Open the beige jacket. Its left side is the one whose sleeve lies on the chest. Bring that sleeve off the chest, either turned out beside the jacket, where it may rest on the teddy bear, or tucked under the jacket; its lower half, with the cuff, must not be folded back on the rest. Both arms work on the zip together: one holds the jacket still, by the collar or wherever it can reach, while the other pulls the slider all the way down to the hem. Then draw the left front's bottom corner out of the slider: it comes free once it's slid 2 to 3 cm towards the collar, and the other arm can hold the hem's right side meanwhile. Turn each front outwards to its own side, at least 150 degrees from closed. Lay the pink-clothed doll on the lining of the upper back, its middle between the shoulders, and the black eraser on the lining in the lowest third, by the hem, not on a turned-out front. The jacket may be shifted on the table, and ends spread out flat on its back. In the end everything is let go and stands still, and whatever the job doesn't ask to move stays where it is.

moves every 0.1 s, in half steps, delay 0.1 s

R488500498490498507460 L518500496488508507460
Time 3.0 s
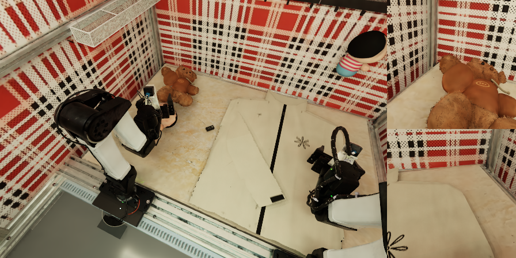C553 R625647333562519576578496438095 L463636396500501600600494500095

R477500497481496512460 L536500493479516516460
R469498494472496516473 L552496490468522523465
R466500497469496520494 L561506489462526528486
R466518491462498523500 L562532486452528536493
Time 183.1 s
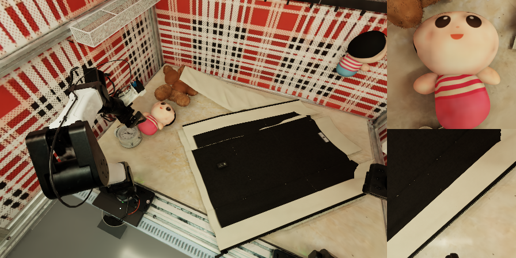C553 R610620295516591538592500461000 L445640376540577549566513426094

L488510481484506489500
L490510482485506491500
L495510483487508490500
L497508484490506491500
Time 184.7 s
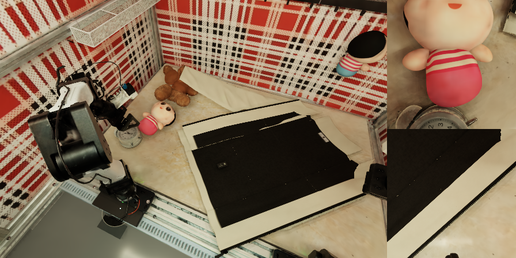C553 R610620295516591538592500461000 L439643372545580540567500426094

hold
hold
hold
hold
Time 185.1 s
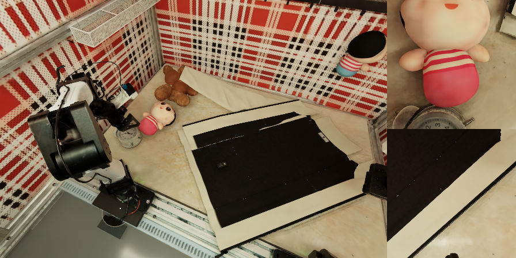C553 R610620295516591538592500461000 L439643372546580539567499425094

hold
L508524509501496502500
L521550517501492502500
L528574520499488503500
L524582525497484503500
L513572534501482506500
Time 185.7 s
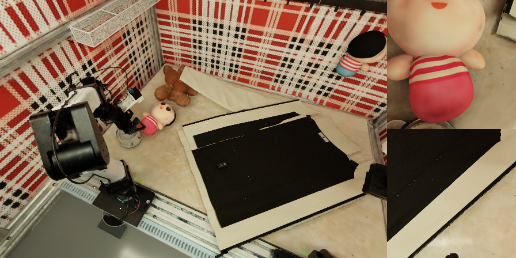C553 R610620295516591538592500461000 L444650372548580538566496425094

L504564540504482509500
L501556537506484508500
L499550533506486508500
L494534527505488507500
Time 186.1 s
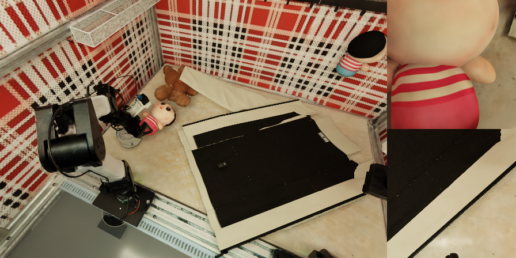C553 R610620295516591538592500461000 L448659375546580538568496427094

L495530524505490507500
L495530519502492505500
L498534516502492505500
L495530509501492506500
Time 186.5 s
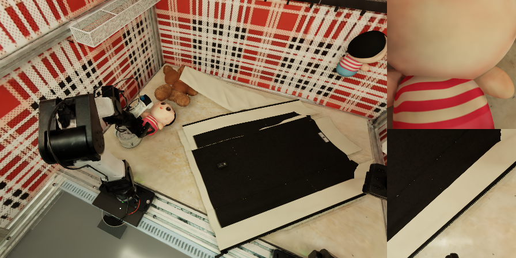C553 R610620295516591538592500461000 L449663379545580540570497428094

L495524509501494506500
L495524509501494506500
L497526508500494504500
L499528507500494504500
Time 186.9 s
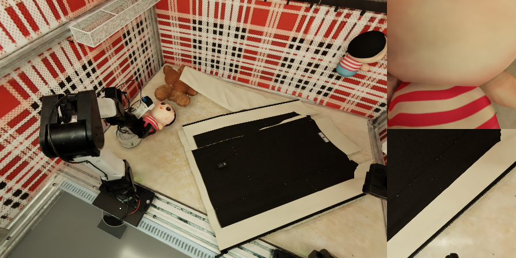C553 R610620295516591538592500461000 L450666380544580540570497429094

L499528507501494506500
L497524503501494506500
L493518503501494506500
L490512502500492504500
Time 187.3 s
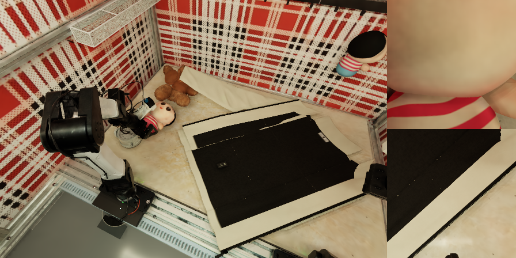C553 R610620295516591538592500461000 L451668381544580540570498428094

L491512500500494504500
L491512500500494504500
L491512500500494504500
L493510499500494504500
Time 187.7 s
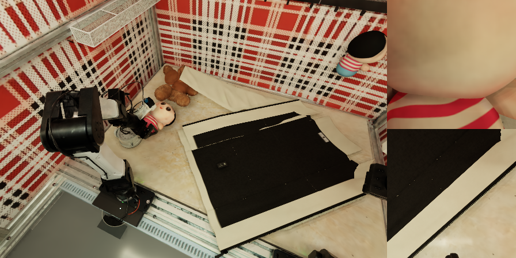C553 R610620295516591538592500461000 L450669381543580541571499429094

L495508498
L497504499
hold
hold
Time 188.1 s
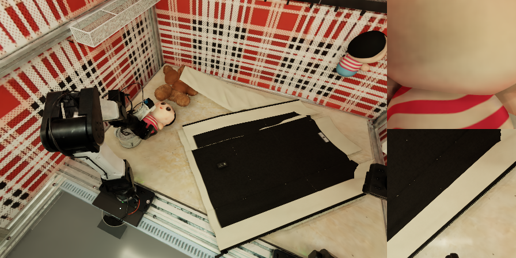C553 R610620295516591538592500461000 L450670381541581542572500431094

hold
hold
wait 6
L501500497499500498460
L501500497499500498460
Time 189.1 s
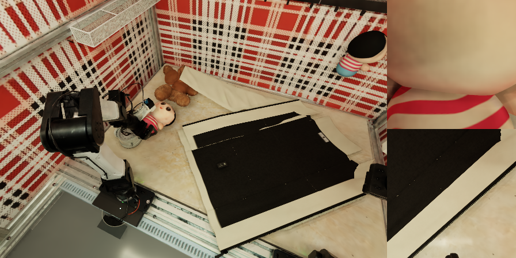C553 R610620295516591538592500461000 L450670381541581543572500431078

L499500498499500498475
L500500500499500498481
L500498500500500500481
L501498502500502500481
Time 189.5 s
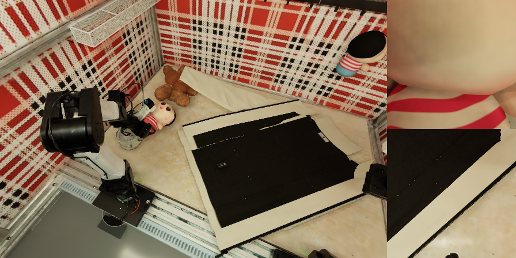C553 R610620295516591538592500461000 L450670381541581542572500431073

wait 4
L503464501
L506430499
L513400499
L518382501
L550396489504502498490
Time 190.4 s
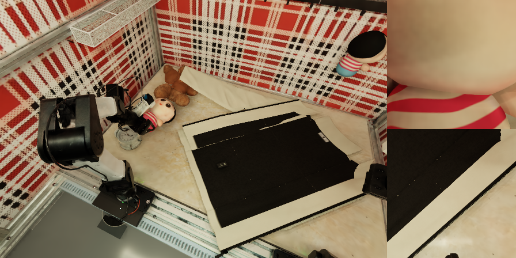C553 R610620295516591538592500461000 L451658380542581542571500430073

L577416475500504496490
L589452468498506496490
L583472475498502496490
L575482487503498497490
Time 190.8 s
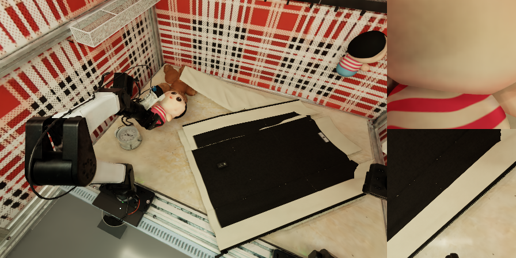C553 R610620295516591538592500461000 L464648375547580538565498424073

L551488497505496498490
L553488501508494499490
L561486504512496497490
L577482501514500496490
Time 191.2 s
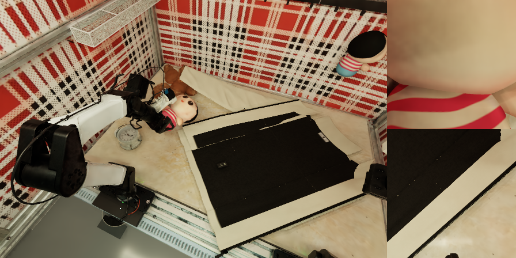C553 R610620295516591538592500461000 L477648369549581532561495421073

L560480509515496495490
L558478514516494493490
L565478515516494493490
L580478509516498493490
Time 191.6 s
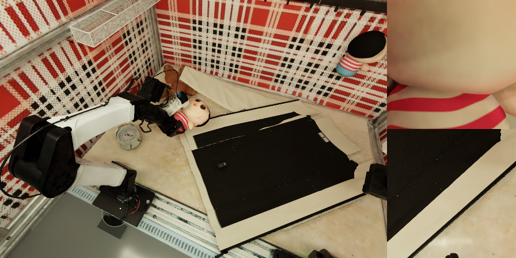C553 R610620295516591538592500461000 L487647365551580531557495418073

L567480512516496491490
L570478520516494491490
L578474523517494488490
L593474518517498488490
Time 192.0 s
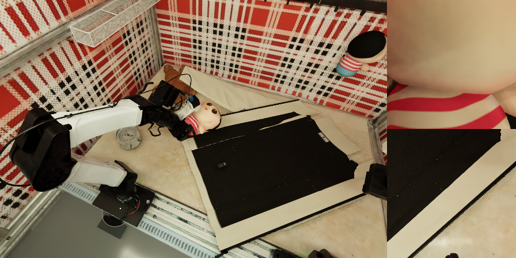C553 R610620295516591538592500461000 L498649361552580528553495416073

L580466524519498488490
L583460529521496484490
L592458530521496482490
L606462523519500483490
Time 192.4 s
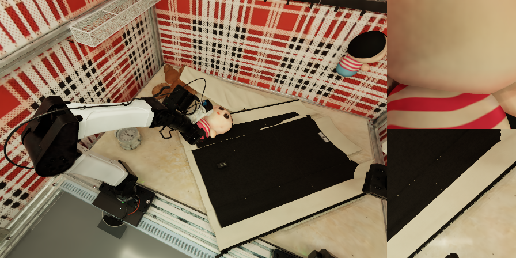C553 R610620295516591538592500461000 L509649359554580527549496413073

L589464524519498483490
L589462529518496481490
L593464527518494481490
L611466524516496482490
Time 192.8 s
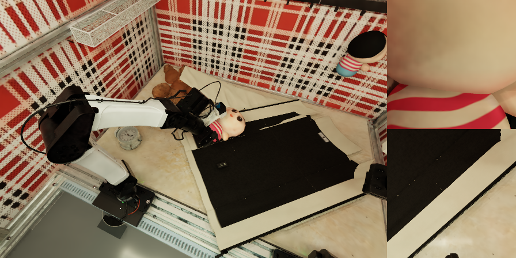C553 R610620295516591538592500461000 L520650357556579526546496411073

L595466524516496482490
L594466525516496482490
L597468527516496482490
L611470524516498482490
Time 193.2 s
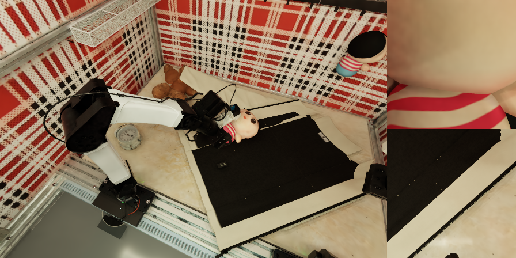C553 R610620295516591538592500461000 L532651356558578525543497410073

L595470522514496481490
L593470523514496481490
L596472526514496481490
L613474525514498481490
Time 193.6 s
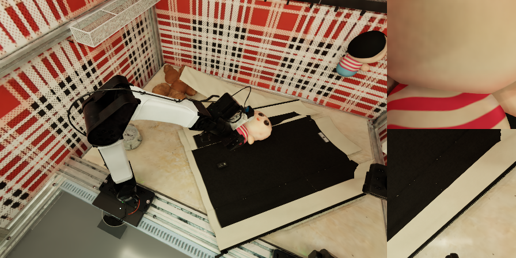C553 R610620295516591538592500461000 L543652355559577524540497409073

L597476521514498483490
L594476520513498484490
L597476521513498484490
L610478522512498482490
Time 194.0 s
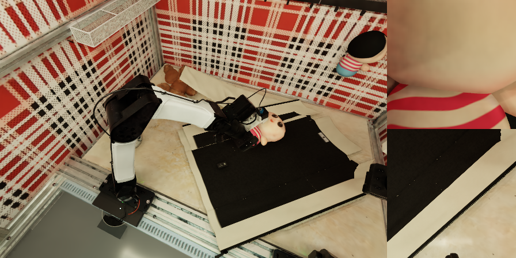C553 R610620295516591538592500461000 L555653355562575523537497407073

L590482517511498484490
L589486514511498484490
L594486516511498484490
L609486516511500484490
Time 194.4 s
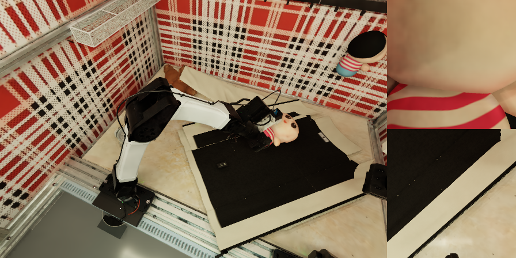C553 R610620295516591538592500461000 L569654355565573522534498406073

L589486514510498487490
L584490512508498488490
L585492511509498490490
L600494513510500489490
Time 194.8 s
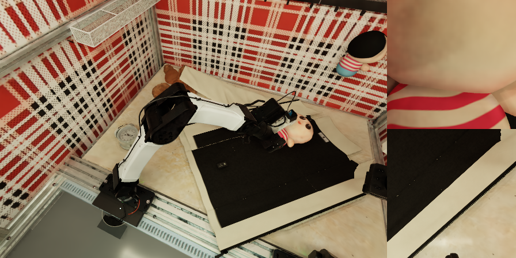C553 R610620295516591538592500461000 L581654355567571521532498405073

L583496510509498490490
L569498509508498492490
L559496509508498492490
L560494513509498490490
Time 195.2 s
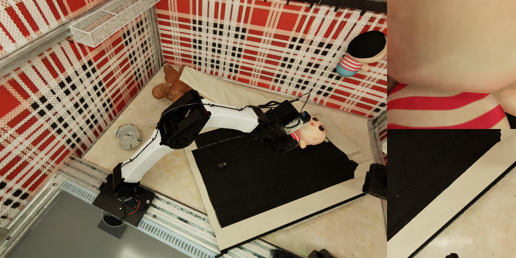C553 R610620295516591538592500461000 L593656355569570519529498404073

L552494510507498491490
L545496509508498492490
L541494508508498492490
L538492507508498492490
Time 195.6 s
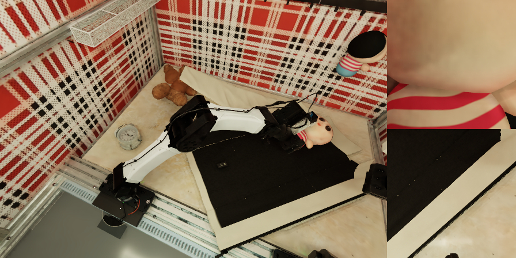C553 R610620295516591538592500461000 L599657355569570519528498404073

L536492508508498492490
L536494508508498492490
L536494508508498492490
L530494509508498492490
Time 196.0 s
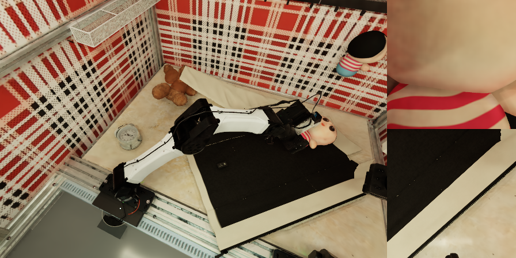C553 R610620295516591538592500461000 L601657355569570519528498404073

L525494507508498492490
L518492507508496492490
L519490509507496491490
L521490508509496490490
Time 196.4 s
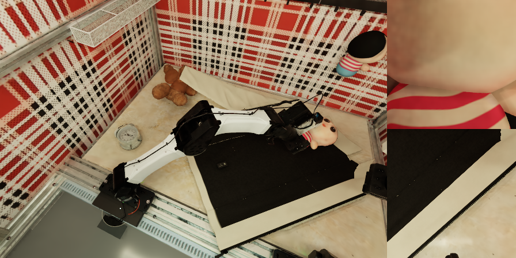C553 R610620295516591538592500461000 L602657355569570519528498404073

L521490508509496490490
L521488508507496491490
L517486508507498491490
L512486508503498492490
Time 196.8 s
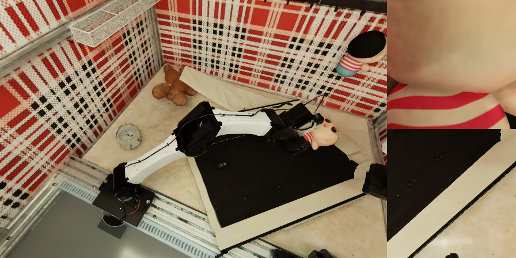C553 R610620295516591538592500461000 L604657355570568521528500404073

L505490507502498495490
L502494504
hold
hold
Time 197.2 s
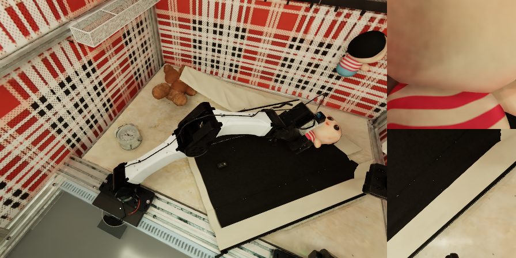C553 R610620295516591538592500461000 L605656356572566522529500404073

hold
L502518504
L504532505
L507540506
L506546504
L505540502
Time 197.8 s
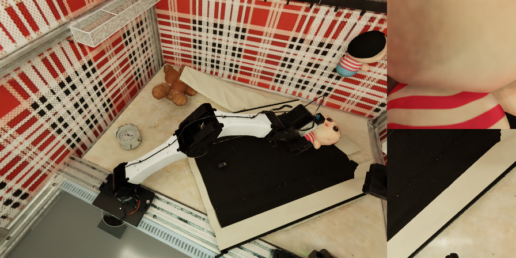C553 R610620295516591538592500461000 L606660356571567522529500404073

L505528502
L505522502
L503522503
L503528501
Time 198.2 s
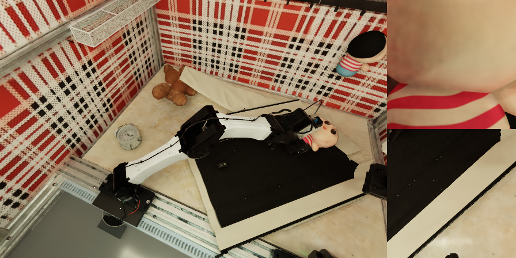C553 R610620295516591538592500461000 L607663356572566522529500404073

L500532500
L497530499
L496526500
L493524499
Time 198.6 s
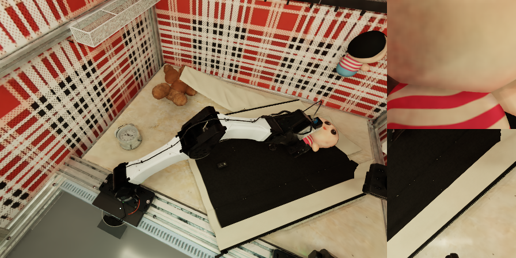C553 R610620295516591538592500461000 L607664356573565522529500404073

L493526499
L493526499
L493526499
L493524499
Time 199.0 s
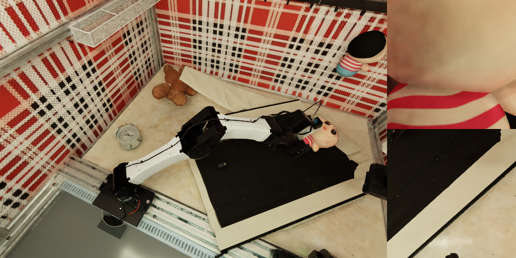C553 R610620295516591538592500461000 L607664356573565522529500404073

L495520498
L497510499
L499504498
hold
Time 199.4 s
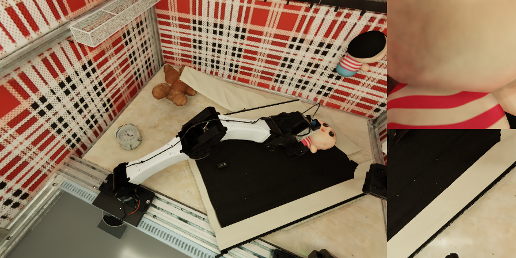C553 R610620295516591538592500461000 L607666356572566522529500404073

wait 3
L497504499500502500523
L497504499500500500523
L478488494501500502518
L463462490
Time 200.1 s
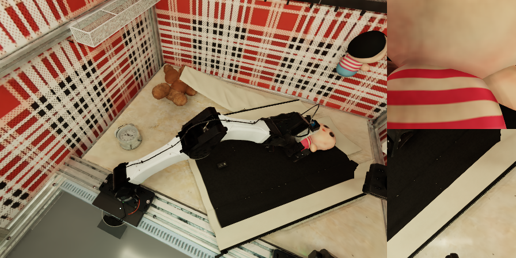C553 R610620295516591538592500461000 L606668356571567522529500404094

L448432486
L447390484503502492500
L447364484502500490500
L450346485504500485500
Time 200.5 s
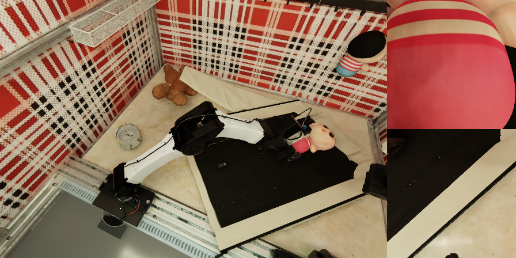C553 R610620295516591538592500461000 L595668353567571521529500404094

L452328486504500485500
L466362491503500488500
L463364490502500490500
L448372486
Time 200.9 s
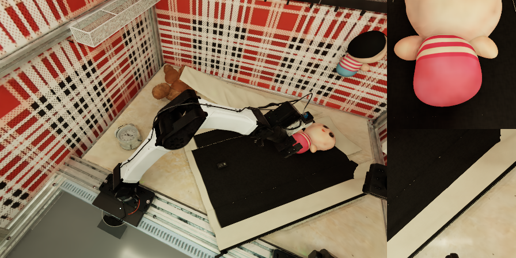C553 R610620295516591538592500461000 L591648352572566522529500404094

L432364479
L445382485
L465412489
L478452494
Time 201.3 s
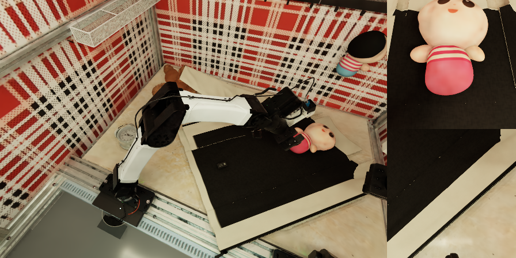C553 R610620295516591538592500461000 L584633350572565522529500404094

L484476494
L486476497
L489472496
L490470498
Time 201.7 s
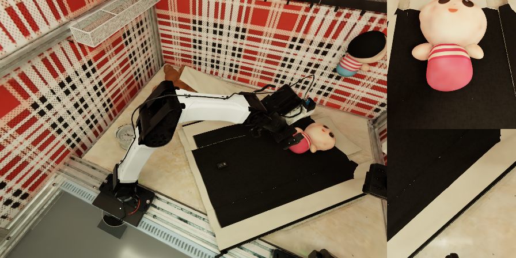C553 R610620295516591538592500461000 L583635350570568522529500404094

L495468498
L497468499
L500480500
L503492501
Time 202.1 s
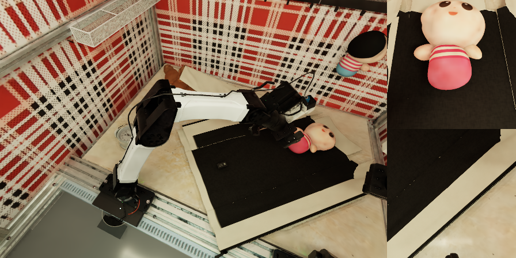C553 R610620295516591538592500461000 L582631349572566522529500404094

hold
hold
hold
hold
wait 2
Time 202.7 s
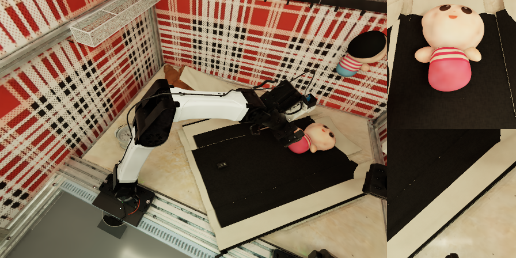C553 R610620295516591538592500461000 L582630349572566522529500404094

L502506499
L500508500
L500508500
L500508500
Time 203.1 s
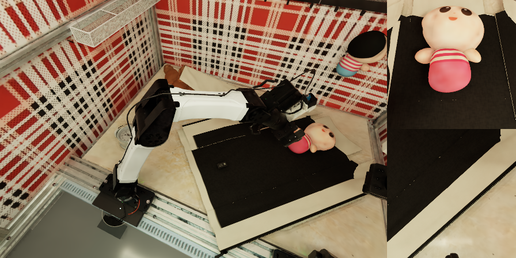C553 R610620295516591538592500461000 L582630349572566522529500404094

L500506500
L500506500
L500506500
L500506500
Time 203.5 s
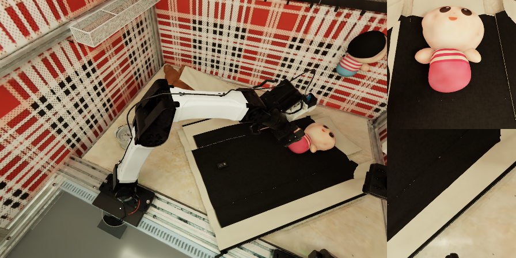C553 R610620295516591538592500461000 L582630349572566522529500404094

L500506500
L500506500
L500506500
L500506500
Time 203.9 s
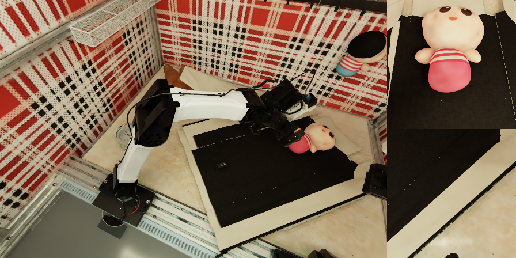C553 R610620295516591538592500461000 L582630349572566522529500404094

L500506500
L500506500
L502506499
L501506497
L500506500
L500506500
done
